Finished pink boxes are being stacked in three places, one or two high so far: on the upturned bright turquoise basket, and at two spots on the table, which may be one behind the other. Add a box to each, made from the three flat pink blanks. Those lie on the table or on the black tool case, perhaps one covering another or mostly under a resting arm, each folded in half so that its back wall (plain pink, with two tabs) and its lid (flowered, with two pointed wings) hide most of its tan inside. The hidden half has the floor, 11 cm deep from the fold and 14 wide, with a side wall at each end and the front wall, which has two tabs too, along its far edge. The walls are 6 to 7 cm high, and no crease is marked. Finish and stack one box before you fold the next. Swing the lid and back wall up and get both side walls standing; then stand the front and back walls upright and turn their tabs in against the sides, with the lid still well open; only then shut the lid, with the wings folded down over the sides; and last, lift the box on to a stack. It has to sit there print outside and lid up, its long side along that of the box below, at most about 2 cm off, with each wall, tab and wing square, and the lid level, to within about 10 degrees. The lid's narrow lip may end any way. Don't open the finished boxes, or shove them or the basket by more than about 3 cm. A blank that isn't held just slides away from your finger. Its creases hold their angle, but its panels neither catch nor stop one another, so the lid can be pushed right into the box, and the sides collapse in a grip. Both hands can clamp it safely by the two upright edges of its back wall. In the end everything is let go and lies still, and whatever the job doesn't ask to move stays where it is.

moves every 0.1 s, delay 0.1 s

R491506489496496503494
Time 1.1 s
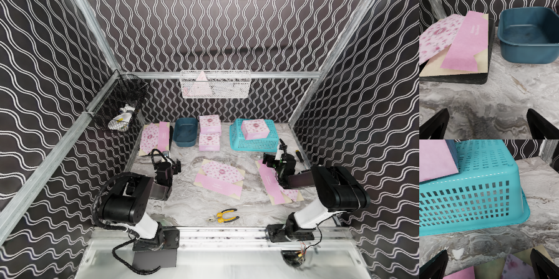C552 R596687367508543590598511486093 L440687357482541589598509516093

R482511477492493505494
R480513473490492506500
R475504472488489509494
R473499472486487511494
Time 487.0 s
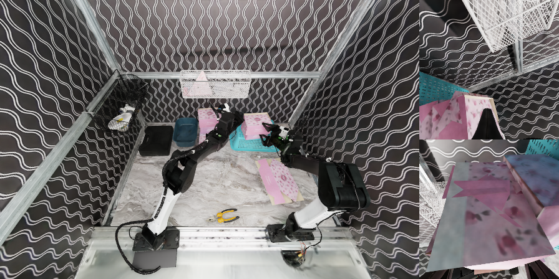C552 R574649388453512587503599488076 L548632401561502579534409476000

R500500500500500500495
R500500500500500500495
R500500500500500500495
R500500500500500500495
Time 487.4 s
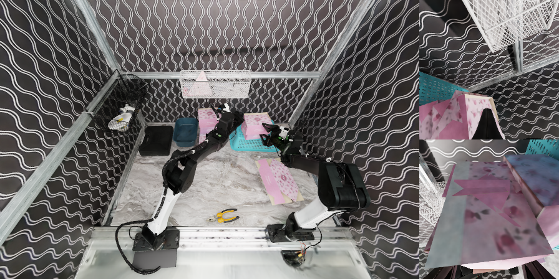C552 R574649388453512587503599488069 L548632401561502579534409476000

R500500500500500500495
R500500500500500500495
R500500500500500500495
R500500500500500500509
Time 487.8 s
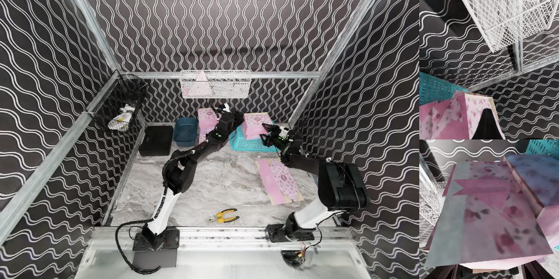C552 R574649388453512587503599488068 L548632401561502579534409476000

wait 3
R500499500
R500498500
R500496500
R500495500
R500495500 L503501504
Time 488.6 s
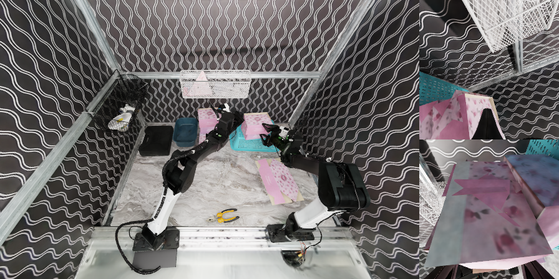C552 R574649388453513587503599488069 L548632401561502579534409476000

R501495499500498500500 L506503509
R502495499500497500500 L510503513
R503496499501496500500 L512509516
R502497499501496501500 L513523517497500502500
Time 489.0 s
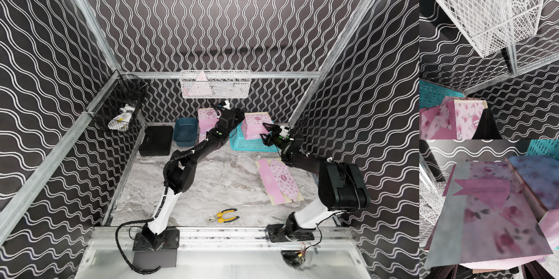C552 R575648388452513587503599487069 L549626402561498579532409473000

R500499499500496501500 L512532517495500504500
R499499499500496501500 L511532515495500504500
R500500500500496501500 L510526513495500503500
R501502501500497501500 L509520511496500503500
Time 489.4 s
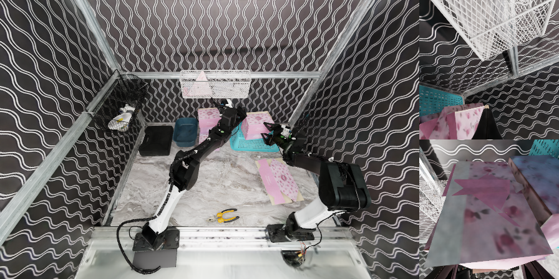C552 R576647388449511585503599488069 L552628406561499579532409474000

R502503501500497501500 L509518511497500502500
R502502501 L509519510497500502500
L507523509496500503500
R500498501 L506527507496500503500
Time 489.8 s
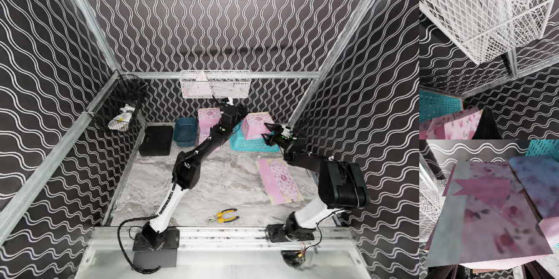C552 R577648388447512584503599487069 L554626408561498579532409473000

R499498501 L505527505496500503500
R499498501 L505525505496500502500
L505525505497500502500
L505524505497500502500
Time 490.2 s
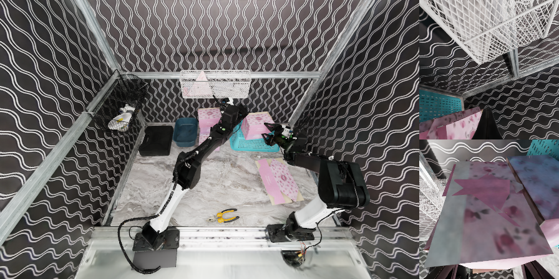C552 R577648388447511584503599488069 L554627408561499579533409474000

L504521504497500502500
L503513502
hold
L500492499
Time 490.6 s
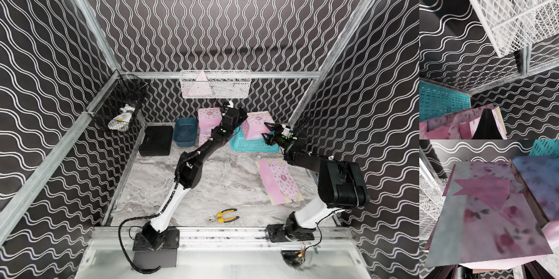C552 R577648388447511584503599489069 L555635410561505579536409478000

L500491499
L500494499
L500497499
L500497499
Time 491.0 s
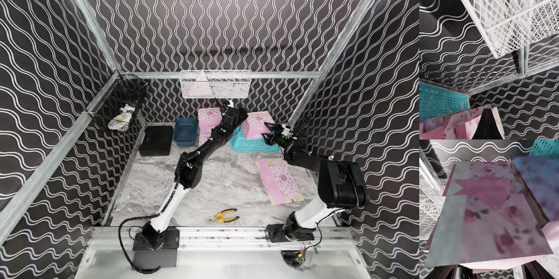C552 R577648388447511584503599489069 L555633410561503579535409477000

L499498500
L499498500
L499498500
L499498500
L499498500
L499498500
L499498500
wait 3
R500499500
R500497500501500500500
R500496500
R500494500502500500500
R500493500
R500492500503500500500
R500491499505500501500
R500491499506500501500
R500492498506500501500 L500498499
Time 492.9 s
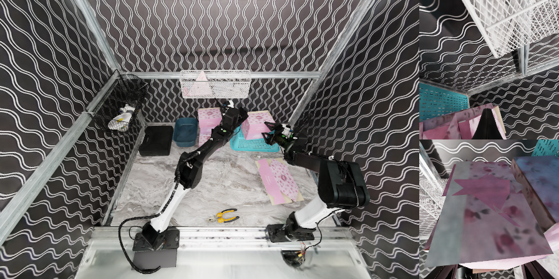C552 R577646388447509584502600491069 L555633410561503579535409477000

R500497497505500501500 L500498499
R500500497505500501500
R500501496505500501500 L499498500
R500503495505500501500 L499498500
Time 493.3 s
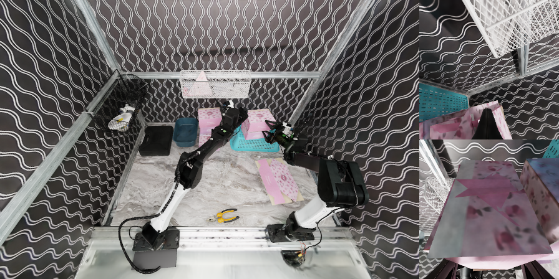C552 R577644389447504584501600496069 L555633410561503579535409477000

R500503494505499501500 L500498500
R500504494506500501500 L500498499
R500505494506500501500 L500498499
R500505494504500500500
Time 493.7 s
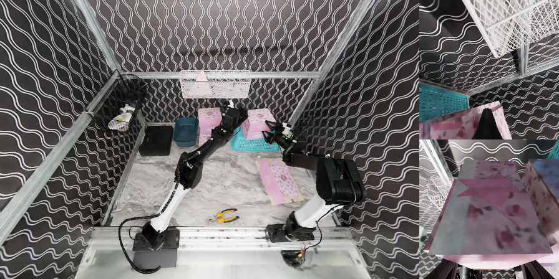C552 R577644389447500585501600501069 L555633410561503579535409477000

R500503495 L500498500
R500503495
R500503495 L500498500
R500503495 L500498499
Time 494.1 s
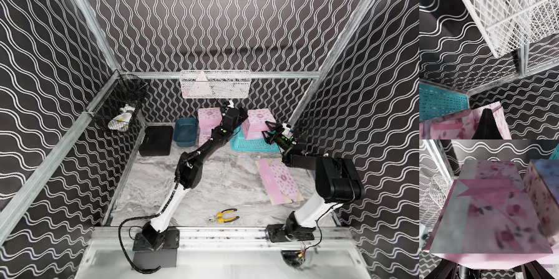C552 R577644388447498585501600503069 L555633410561503579535409477000

R500503496 L500497500
R500502497 L500497500
L499496500
L500495500
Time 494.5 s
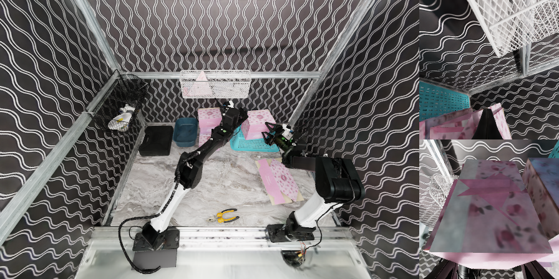C552 R576645387447497584501600504069 L555634410561504579535409478000

L500495500
L500495499
L500497500
hold
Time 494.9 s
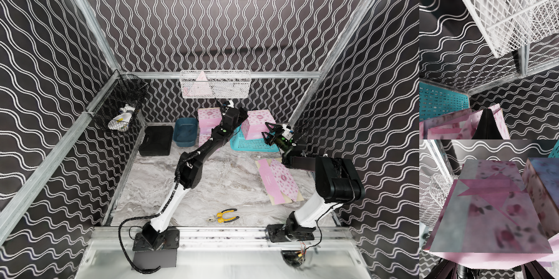C552 R576645387447497584501600504069 L555633409561504579535409477000

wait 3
L500496500
L500494500
L500491500
L500492500
R499499499502500498500 L500499495493502497500
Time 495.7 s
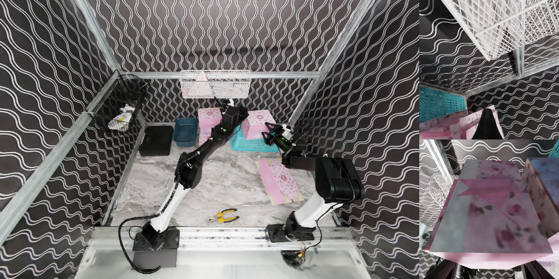C552 R576645387447497584501600504069 L555629409561501579533409475000

R498498497503500495500 L501507491487504494500
R496496496505500493500 L501514487481506492500
R495494495506500492500 L501515485479507490500
R494494495506500491500 L501516484478508489500
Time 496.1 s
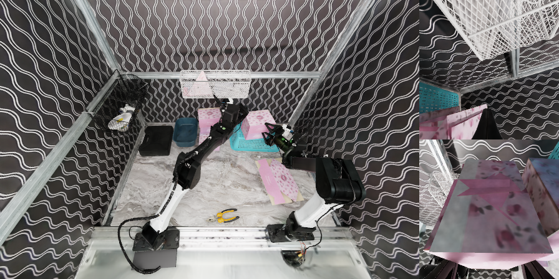C552 R576645386447497584505600506069 L554626407562503578527405482000

R495496495505500491500 L502518484478509488500
R495498497503500494500 L502520489482507492500
R494499497503500494500 L501521492483506493500
R493500497502500495500 L499521493484506493500
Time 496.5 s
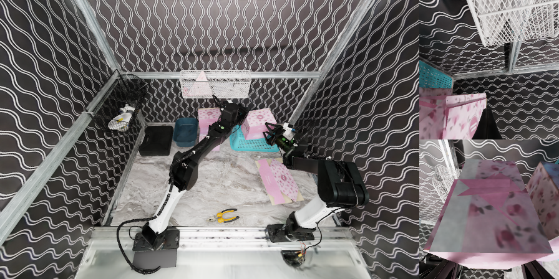C552 R576643385447497584512599511069 L555625402568508573515401496000

R492499496503499494500 L498521493483506493500
R493497496503500494500 L496518492482506492500
R493496496504500493500 L495514491482506491500
R493497497503500494500 L495514492484506493500
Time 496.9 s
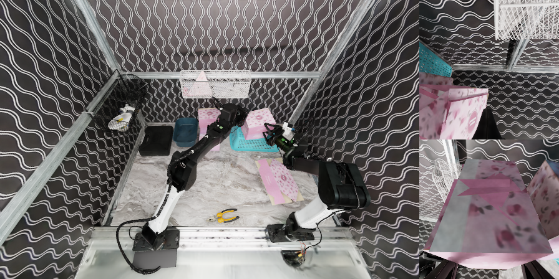C552 R575643384446498584518597514069 L555627400572511568508401508000

R494498499502500496500 L497514495488504496500
R496500500 L499515497491503498500
R497501501 L500518499493502500500
R497500501 L499518499494502501500
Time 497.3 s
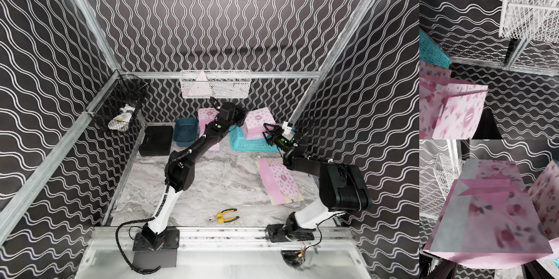C552 R574642383445498584521596516069 L554626398575512565502401516000

R497500501 L499518500495501502500
R497500501 L499516500495501502500
R498499501 L498509501497500501500
L499505501
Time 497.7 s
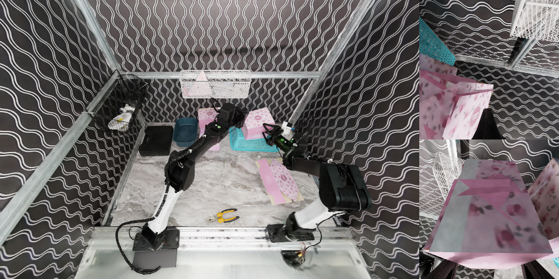C552 R573642383445499583522596516069 L554629398575515564503402520000

L499503501
hold
hold
hold
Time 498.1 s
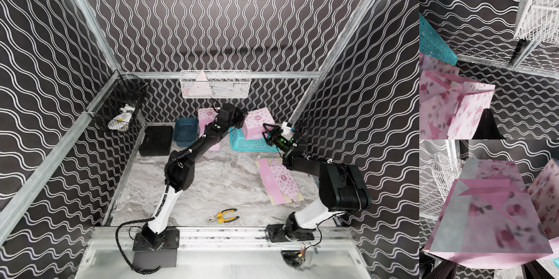C552 R573642383446499584522596516069 L553630398575516564503402521000

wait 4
L501502501
L502504502
L503507502
L504509503
L504511504
L505513504
L505515505
L506516505
L506518506
L506520506
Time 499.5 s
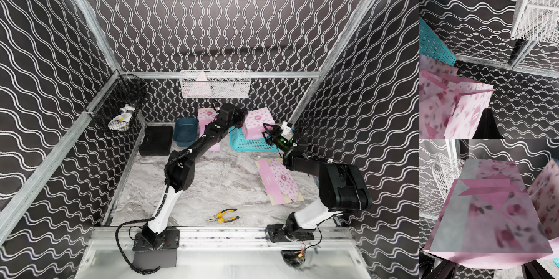C552 R573642383446499584522596516069 L553629398575515564503402520000

L506521506
L507522507
L507523507
L507523507
L506522507
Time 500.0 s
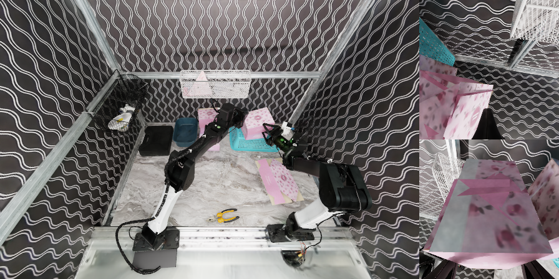C552 R573642383446499584522596516069 L553629398575515564502402520000

L506520506
L506519506
L506519506
L505518505
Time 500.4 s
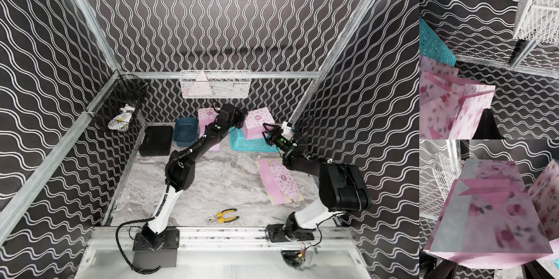C552 R573642383446499584522596516069 L554631399575515564503402520000

L504510503
L502498501
L501494500
L500495500
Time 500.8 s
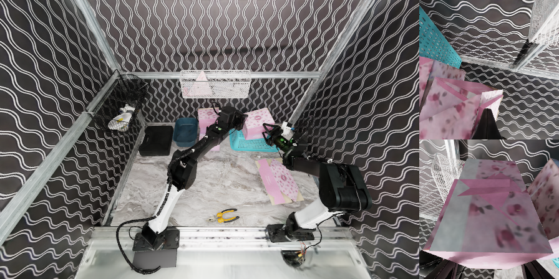C552 R573643383446499584522596515069 L555635400575517564504402521000

hold
hold
hold
hold
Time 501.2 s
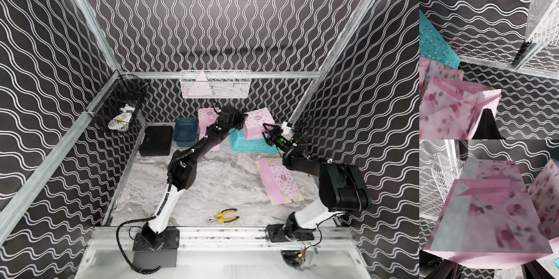C552 R573642383446499584522596515069 L555635400575516564503402521000

hold
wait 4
L500500501
L500500502
L500501503
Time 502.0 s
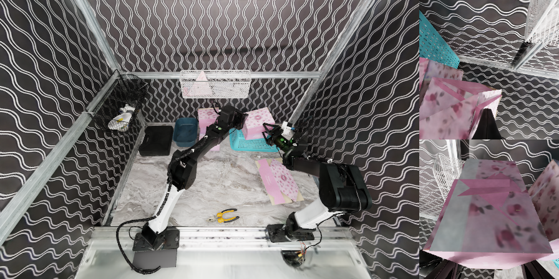C552 R573642383446499584522596516069 L555634400575515564503402520000

L500505504
L500509504
L500511504498500502500
L499511504497500502500
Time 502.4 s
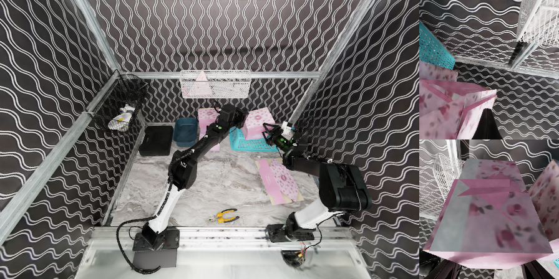C552 R573642383446499584522596516069 L555632401576513564502402519000

L498510504
L497509504
L497509504
L497509505
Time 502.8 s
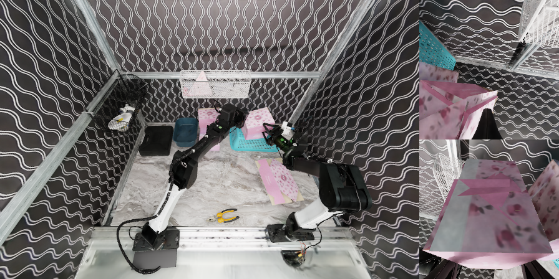C552 R573642383446499584522596516069 L556632401575514564502402519000

L496509506
L496509506
L495510506
L496510505
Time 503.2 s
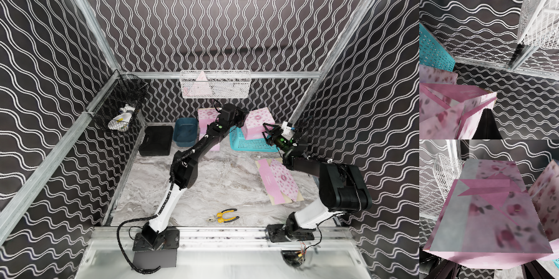C552 R573642383446499584522596516069 L556632402575514564502402519000

L497510503
L497510502
L498509502
L498509502
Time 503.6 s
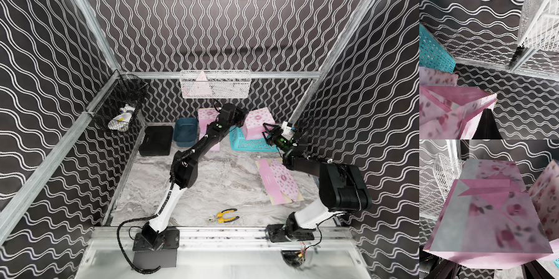C552 R573642383446499584522596516069 L555632403575514565502402519000

L498508502
L498507501
L499503500
hold
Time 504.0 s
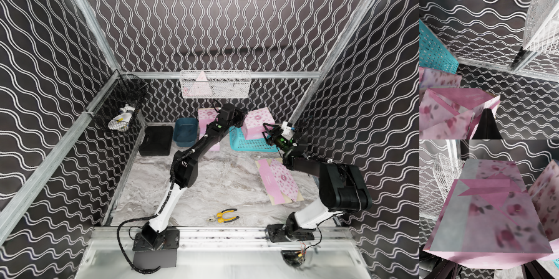C552 R573642383446499584522596516069 L555634404575516564503402521000

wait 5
L500499499
L499497498
L499495498
L498492497
L500491495
L502490494
L505490491
L507489489
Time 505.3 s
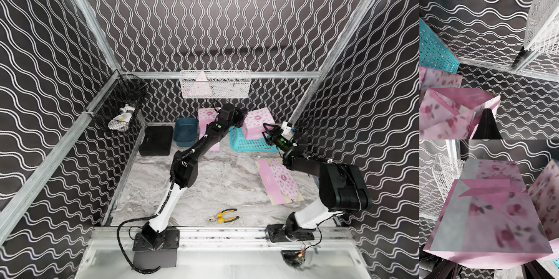C552 R573642383446499584522596516069 L555635403575517564503402521000

L507489489
L509488487
L507488488
L504486491
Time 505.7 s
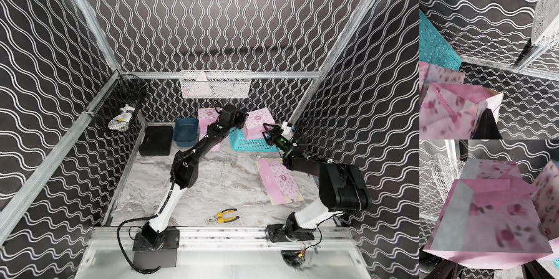C552 R574642384446499584522596515069 L557636402576518563505403522000

L501484494
L501484495
L501485495
L501487495
L502488495
L502489496
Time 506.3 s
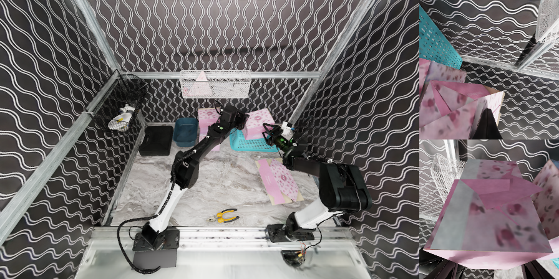C552 R574643384446499584522596515069 L557637401576518563505403522000

L502490496
L503492496
L503492496
L502492496
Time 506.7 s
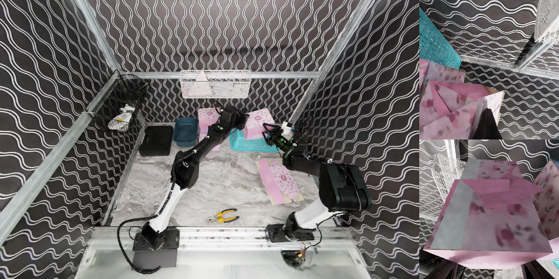C552 R574642384446499584522596515069 L557637401576517563504402522000

L502493496
L502494496
L502494496
L502494496
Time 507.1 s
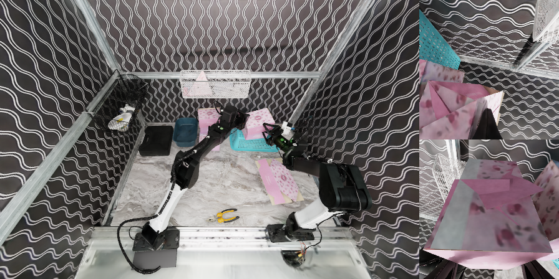C552 R574642384446499584522596516069 L558636402576516563504402521000

L501494496
L501495496
L500495497
L499495498
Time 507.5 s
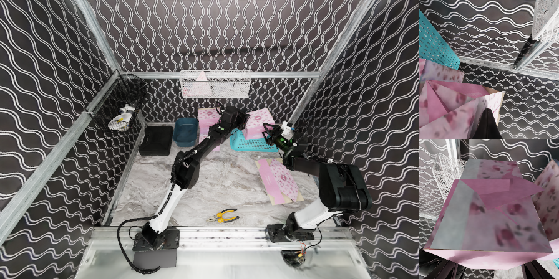C552 R573642383446499584522596516069 L558636401575516564504402521000

L499496499
L499497499
R500502500 L499497500
R500502500 L499498500
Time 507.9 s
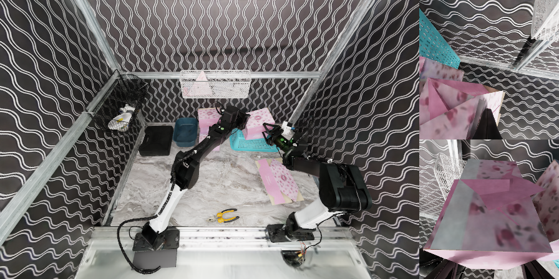C552 R573642383446498584522596517069 L558636401575517564504402521000

R500502500 L500498500
R500502500 L499498501
R500502500 L500498500
R500502500 L500498500
R500502500 L500498500
R500502500 L500498500
R500502500 L500498501
L500498500
L500498500
L500498500
L500498500
L500489501503500498500
L501481502506500496500
L501472502509500494500
L501462502512500492500
L501459502515500490500
L501457501516500489500
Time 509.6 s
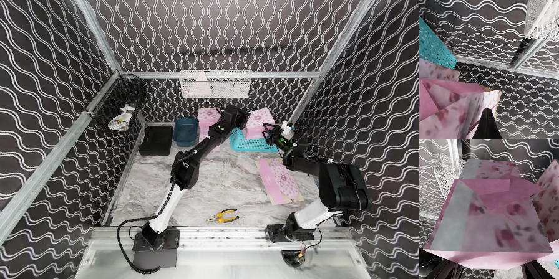C552 R573642383446498584522596517069 L558633401575513565501402518000

L500464501514500491500
L500474500510500494500
L499483500506500496500
L499488500505500497500
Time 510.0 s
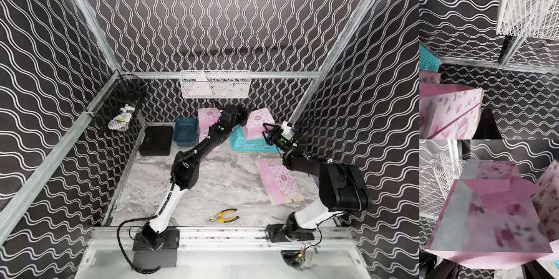C552 R573642383446498584522596517069 L558626401576502565495401509000

L499490500504500497500
L499490500504500498500
L500492500503500498500
L500495500
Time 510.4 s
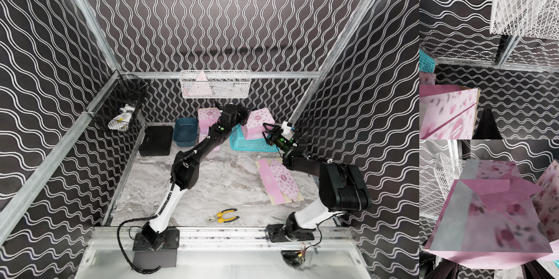C552 R573642383446498584522596517069 L558624401576499565493400507000

L500496500
hold
hold
hold
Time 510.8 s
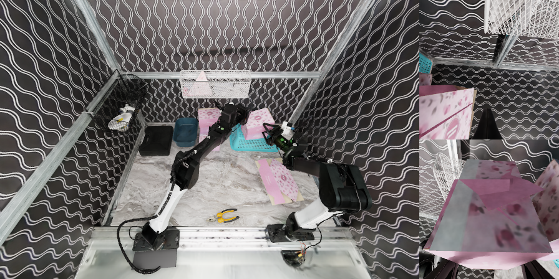C552 R573642383446498584522596516069 L558623401576497565492400505000

hold
L490497489503504506514
L481494478507508511506
L483492477507508511500
L474483478512509511500
L469485479515511513505
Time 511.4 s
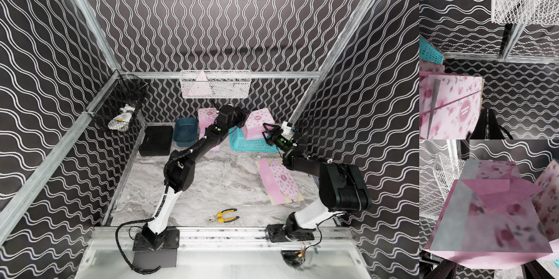C552 R573642383446498584522596516069 L555623395580503560500400504003

L476499484511509512505
R500499500 L474502483511510514505
R501498499 L473505479512511516500
L480508481508510514500
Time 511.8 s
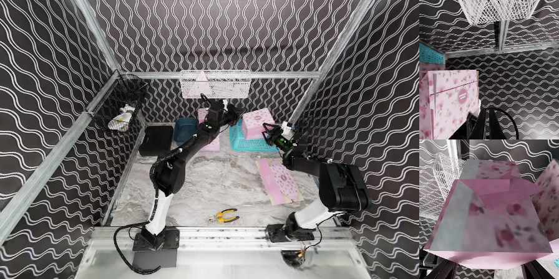C552 R573642383446499584522596516069 L546620390584504553510401492006

R499493498499500502500 L475504479510510515500
R498488496499500503500 L472503477510512516500
R498487496 L478510480507510514500
R493487492500498504500 L473512480508511516505
